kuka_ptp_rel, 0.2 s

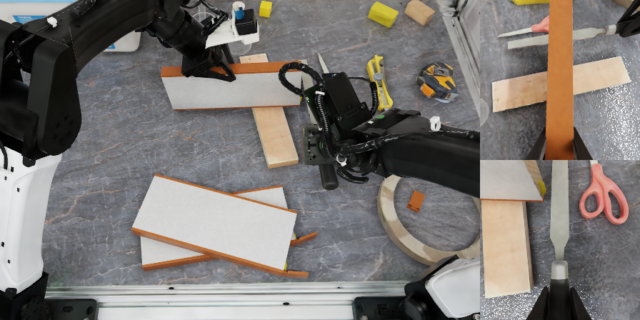R joints 31 81 41 -19 15 24, 299 -174 62, 54 2 -84, 4 -100 0, 20. L joints -25 131 116 -54 37 59, 425 -5 115, -1 -64 -77, -100 3 -1, 22. Camera -119 -8 727, 50 -2 -87, -1 -100 2

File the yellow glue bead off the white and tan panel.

R: PTP_REL {A1 0.02, A2 -0.02, A3 -0.15, A4 0.06, A5 0.01, A6 -0.04}
R: GRIP(0.0)
L: PTP_REL {A1 0.00, A2 0.03, A3 0.04, A4 -0.05, A5 0.05, A6 -0.01}
L: GRIP(0.0)
